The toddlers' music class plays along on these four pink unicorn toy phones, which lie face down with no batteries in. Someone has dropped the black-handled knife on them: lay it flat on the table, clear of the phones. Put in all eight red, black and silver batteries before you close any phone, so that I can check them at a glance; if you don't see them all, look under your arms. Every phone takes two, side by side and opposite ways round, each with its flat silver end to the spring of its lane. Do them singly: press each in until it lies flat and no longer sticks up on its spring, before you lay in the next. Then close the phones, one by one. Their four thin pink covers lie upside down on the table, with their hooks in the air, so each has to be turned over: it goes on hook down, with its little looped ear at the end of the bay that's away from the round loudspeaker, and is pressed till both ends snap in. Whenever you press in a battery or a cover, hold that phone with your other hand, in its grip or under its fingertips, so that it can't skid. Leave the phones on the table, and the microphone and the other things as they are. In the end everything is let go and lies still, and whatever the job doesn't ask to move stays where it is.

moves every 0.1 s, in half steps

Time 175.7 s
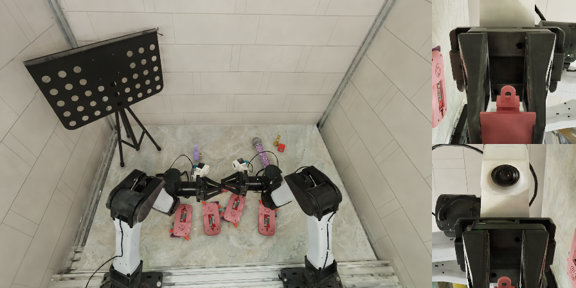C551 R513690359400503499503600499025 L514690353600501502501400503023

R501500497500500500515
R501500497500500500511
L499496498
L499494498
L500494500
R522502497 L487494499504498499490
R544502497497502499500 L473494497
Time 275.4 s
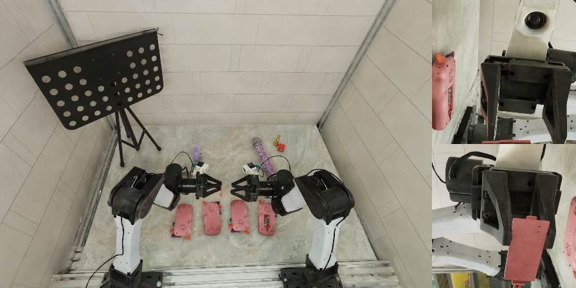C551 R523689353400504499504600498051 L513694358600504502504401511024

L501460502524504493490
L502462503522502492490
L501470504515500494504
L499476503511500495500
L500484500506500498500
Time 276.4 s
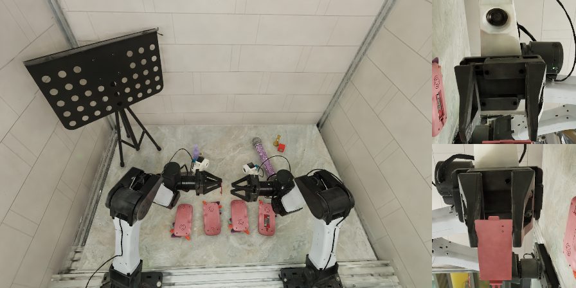C551 R523689353400504499504600498051 L513688359600500501500400499024

L500508500
L500508500
L500506500
L500506500498500501490
L500504500498500501504
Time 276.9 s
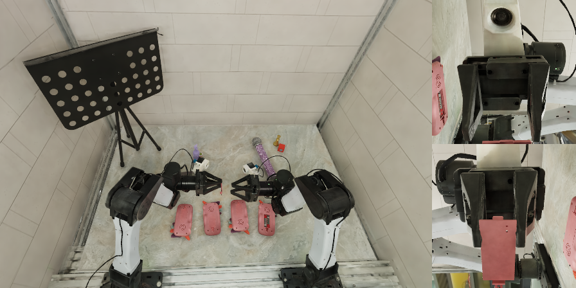C551 R523689353400504499504600498051 L513689359600501501501400500023

hold
hold
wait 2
R491500501
R482498503
R475496503
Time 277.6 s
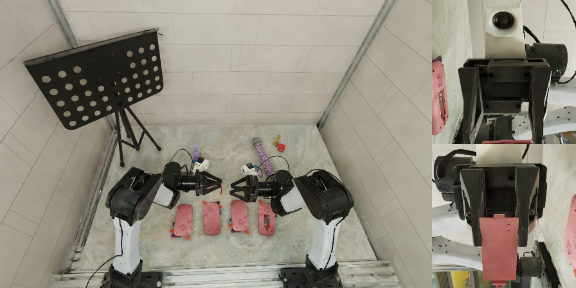C551 R521689352400504498504600498051 L513689358600501501501400501023

R472494509
R470494516499506498500
R468494517499506498500
R465496517499506498500
R463496516502506499500
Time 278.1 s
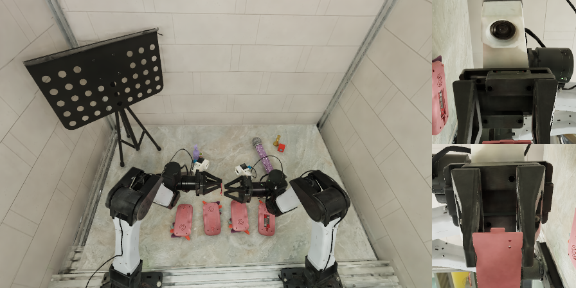C551 R515689352400504497504600498051 L513689358600501501501400501023

R474496518502508499500
R485498517502508499500
R495500518499506498500
R497498517
R499496516
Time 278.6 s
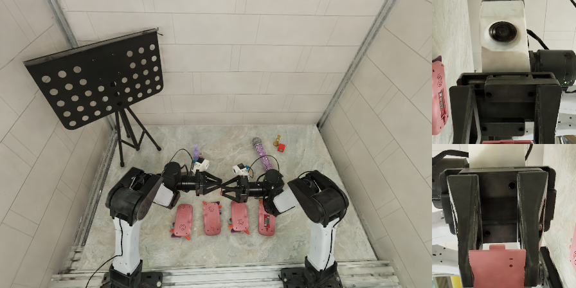C551 R513689352400505498505600497051 L513689358600501501501400501023

R499496516
R499496513
R501498509
R501498504
hold
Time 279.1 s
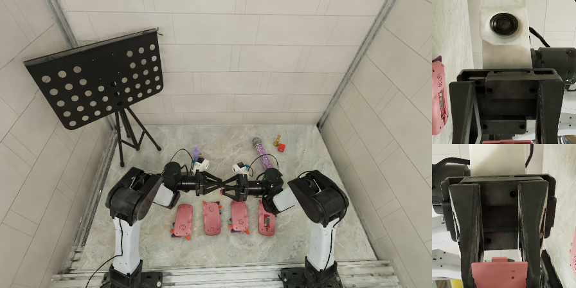C551 R512689353400505499505600497051 L513689358600501501501400501023

hold
hold
hold
R500498500503500501460
R500498500503500501460
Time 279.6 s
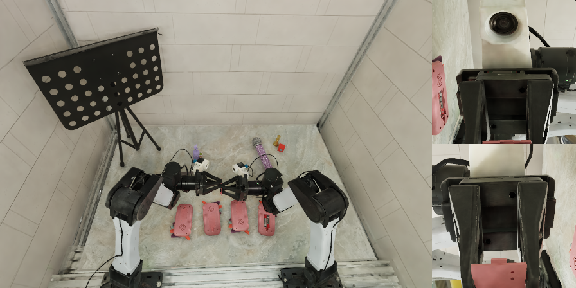C551 R512689354400505499505600497032 L513689358600501501501400501023

R500498500501500502468
R500500500500500500477
R500500500500500500477
R500500500500500500477
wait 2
L500498500502500499516
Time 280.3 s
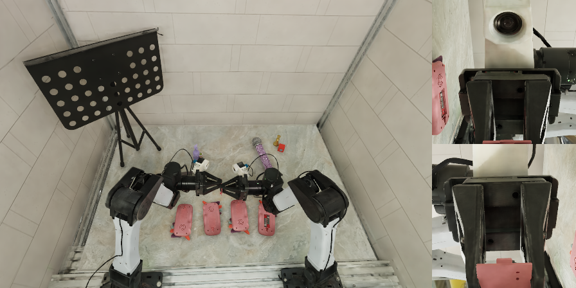C551 R512688354400505499505600498023 L513689359600501501501400501026

L500498500502500499516
L500498500502500499510
hold
hold
hold
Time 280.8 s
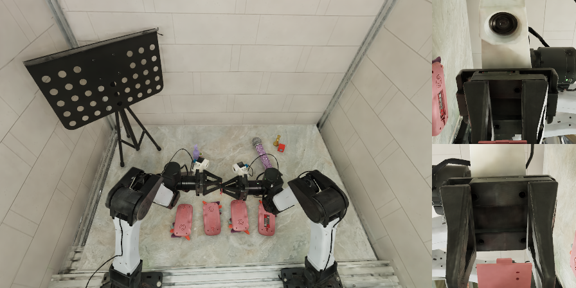C551 R512688354400505499505600498023 L513689359600501501501400500038

R513500498 L479504498497498499500
R528500498499504498490 L457504498
R540502494497510495490 L459508487489492502500
R547502487494514492490 L473508475483488504500
R545498481494520487490 L508504458477482506462
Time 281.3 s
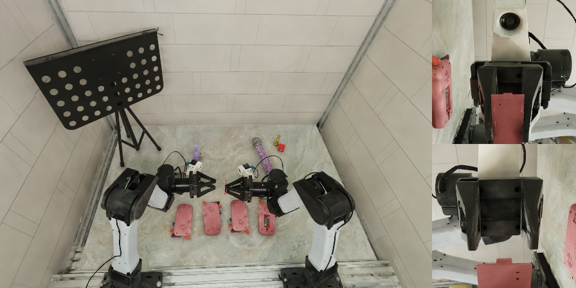C551 R517690354400507504507600495023 L507691358600502505502400504038

R544500479491526484490 L534502455472476509462
R547510480489532476490 L556508451467472516485
R548520481484534470490 L564518456463466521500
R552528484482534464490 L563526461462462526500
R554538482479534459490 L561536465461460532500
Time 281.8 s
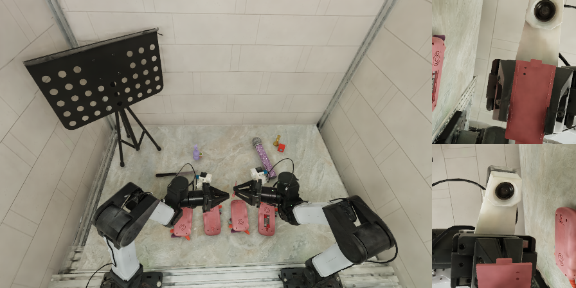C551 R526686350405520523519598491023 L521689344598512516508403521000

R556548479475530454490 L555544467464458539500
R557556473473528451490 L552550466466458543500
R559560469471524447490 L551550468474458547500
R559554469471520444490 L551546472482458549500
R559544469473516443490 L548544471491458550500
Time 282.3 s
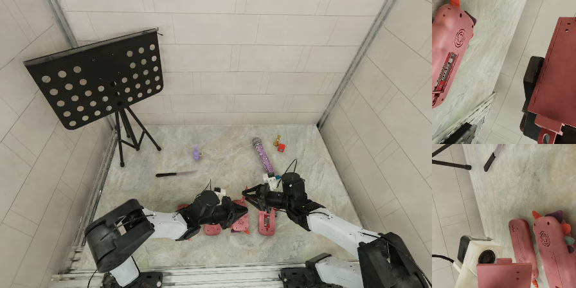C551 R535690347419548535542588476023 L538693332590535527524410537000

R559540466475512442490 L544544472496458551500
R560540461475506439490 L538546474504458551500
R559540455474500438490 L533554477509458552500
R560536454476494437490 L523574487511462548500
R562532452475492435490 L513584494513464544500
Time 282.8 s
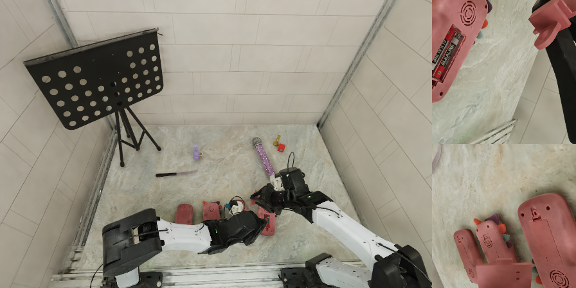C551 R544693344442576531568565467023 L552696323575552542537415538000

R564534451473486433490 L500588507512470535500
R564534448472484434490 L496582515512476528500
R566532447471478433490 L493572517508484519500
R567528446471476433490 L494564519506488513500
R564526448472472434490 L497548514505492507500
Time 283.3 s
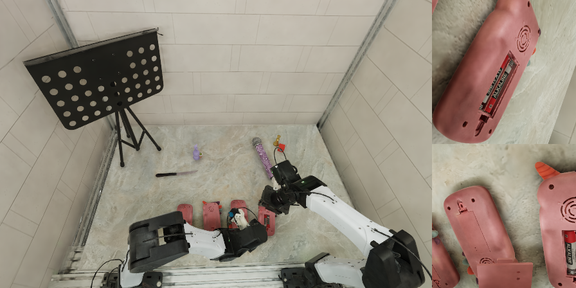C551 R553697339472595515590531470023 L554711323563559550545419538000

R564526448472470439490 L498538511504494502500
R556532451475472447490 L497522509504494502500
R547536455477476453490 L496514508504494502500
R532542461483482465490 L491512508503494505500
R520544469486488476490 L490514507502496506500
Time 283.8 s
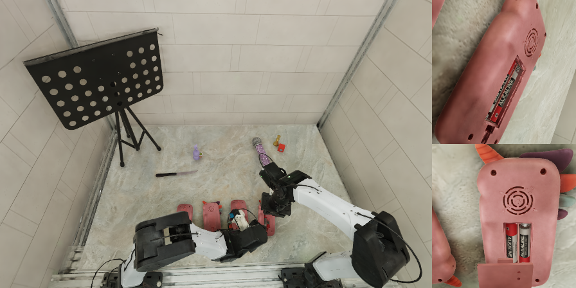C551 R559703335497600503599503483023 L555712324563558551543418538000

R515544475491494484490 L489524505502496506500
R512548475492498488490 L491534504502496506500
R510544479494498492490 L491540504502496506500
R507538483494500495490 L491542504502496506500
R508526487495502496490 L487536502
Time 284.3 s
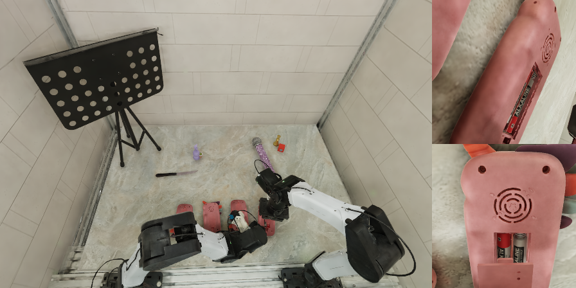C551 R559710333501600502599499486023 L555717324563558552544419538000

R508518487494502495490 L481532501
R509512484494502495490 L481526501
R511512480494502495490 L483524500
R511510480494502495490 L484520501499498506500
R512510479493502493490 L483520500500498507500
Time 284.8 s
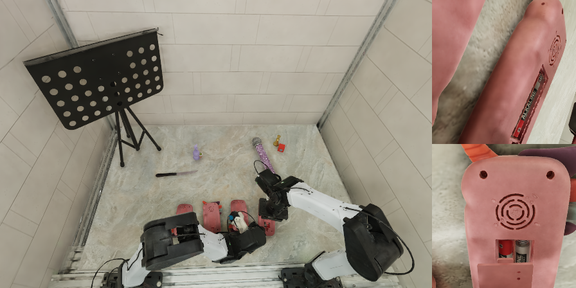C551 R559711333501600502599500486023 L555718324563557552543418538000

R510506483494502495490 L483520500500498507500
R509504484494502495490 L484520499500498507500
R508504487495502496490 L486518500500498507500
R506502491 L486518500500498507500
R504502495 L487518499500498507500
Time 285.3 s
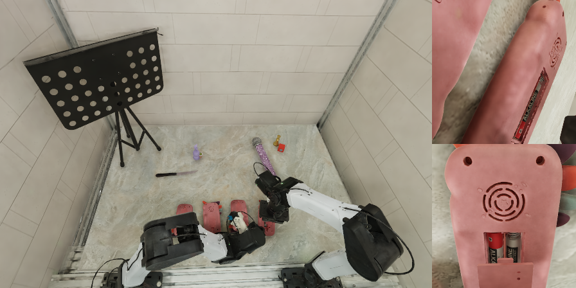C551 R560712331503600500599497486023 L554718325563557553542418538000

L487518499500500507500
L489518498500500507500
L489518498498500508500
L489516498498500508500
L489516498498500508500
L491516497498500508500
L491516497497500507500
L491516497497500507500
L492514498499500506500
L493514497499500506500
R499512503 L492514498499500506500
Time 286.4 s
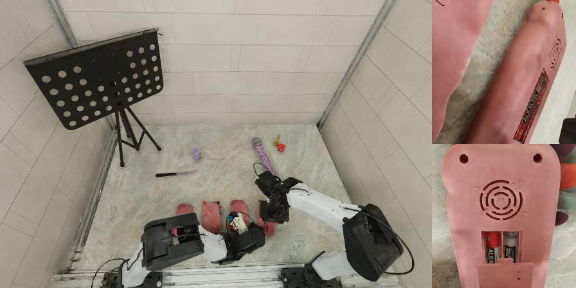C551 R560712331503600499599497485023 L554718325563556554542417537000

R501526502 L493512497
R499522503 L493514497497502507500
R497512507 L493514497497502507500
R492500513505500504490 L492514496497502507500
R494498512505500504490 L494514495499502506500
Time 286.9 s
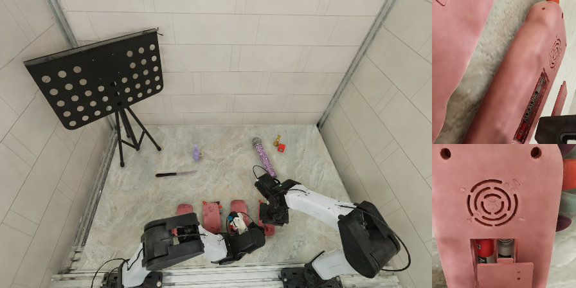C551 R561715330504600498599495485023 L554718325563556554542417537000

R495510511 L494514495497502507500
R496520508 L492512496496502505500
R497520507 L493512497
R497510507 L494514495499502506500
R501504502 L494514495497502507500
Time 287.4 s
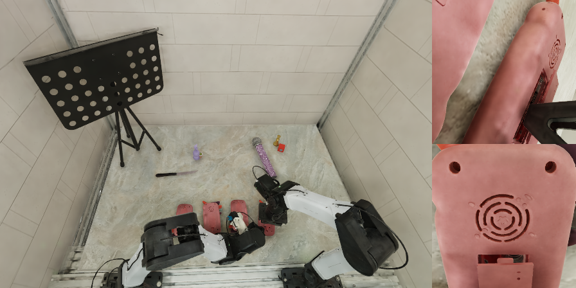C551 R560717331503600500599497485023 L554718325563556554542417537000

L494514495497502507500
L493512497
L492514496497502507500
L494514495497502507500
L494514495499502506500
L494512495498502504500
L492514496496502505500
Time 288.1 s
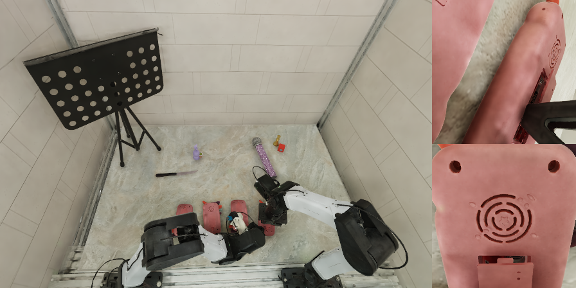C551 R560718331502600500599497486023 L554718325563556554542417537000

L492514496497502507500
L494514495499502506500
R502500499501500497517 L494514495499502506500
R500500500501500497517 L492514496497502507500
R502500499499500498515 L493514497
L493514497
L494514495496502505500
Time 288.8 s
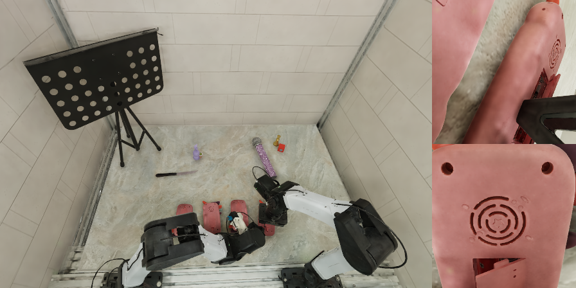C551 R561718331504600499599496486039 L554718325563556554542417537000

R496498501 L494514495496502505500
R496474501 L494512495498502504500
R496452501 L494514495496502505500
R494450512 L494514495497502507500
R493456525505500507500 L494512495498502504500
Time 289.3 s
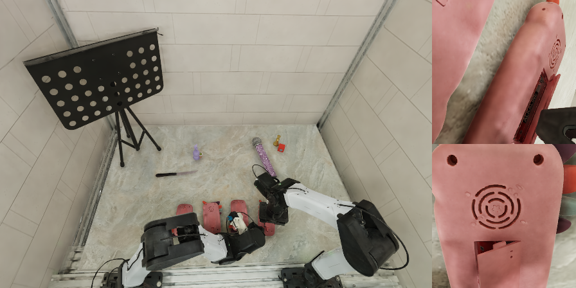C551 R561714331505600498599495486039 L554718325563556554542417537000

R495472518503500505467 L494512495498502504500
R498482511502500503467 L494512495
R495486506502498503484 L494514495496502505500
R491486508503498505500 L494514495496502505500
R491488511503498505500 L494514495496502505500
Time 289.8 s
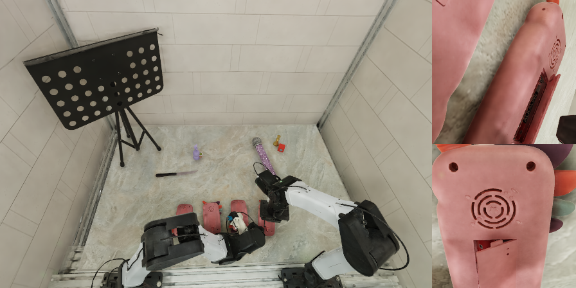C551 R561713332505600498599495485003 L554718325563556554542417537000

R491488511503498505500 L494512495498502504500
R492502510503500505500 L494512495496502505500
R495520503 L494514495496502505500
R497522502 L494514495496502505500
R497522499 L494514495496502505500
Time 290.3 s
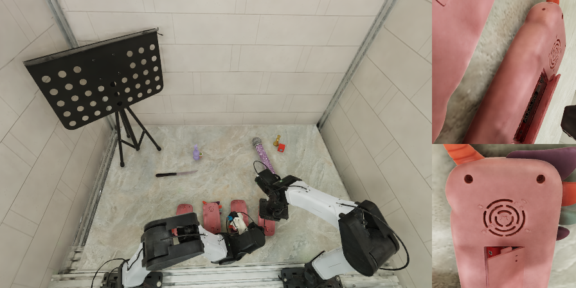C551 R560713334504600500599497486003 L554718325563556554542417537000

R498518497 L494512495498502504500
R499516496 L494514495496502505500
R501520494 L494512495498502504500
R502526492 L494514495496502505500
R503528493 L494512495496502505500
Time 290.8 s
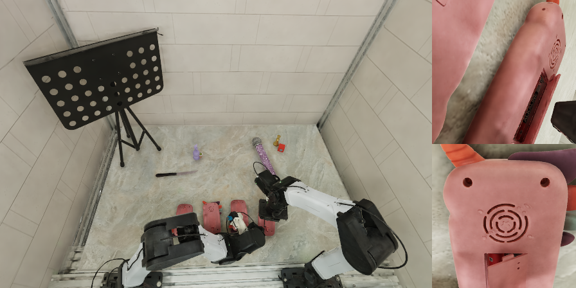C551 R560714333503600500599497486003 L554718325563556554542417537000

R501526497 L494512495496502505500
R499520498 L494514495496502505500
R499514498 L494514495496502505500
R501516494 L494514495496502505500
R505522489496500498500 L494514495496502505500
